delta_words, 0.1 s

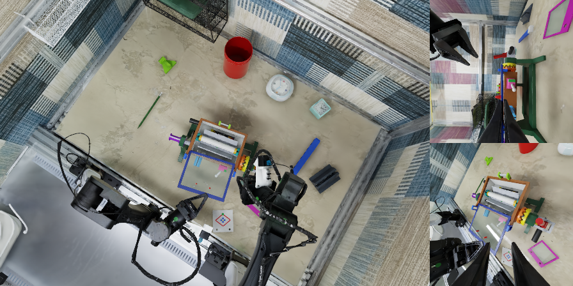R 94 950 63, -44 73 52, 88 45 11, 36. L -34 1051 9, 78 1 63, 3 100 -5, 3. Camera 1189, 0 98 18, 100 0 0

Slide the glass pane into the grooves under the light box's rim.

R right 0 tipaway 0 open 1 L left 11 down 2 near 13 tipaway 1 cw 2 tipleft 2 close 3
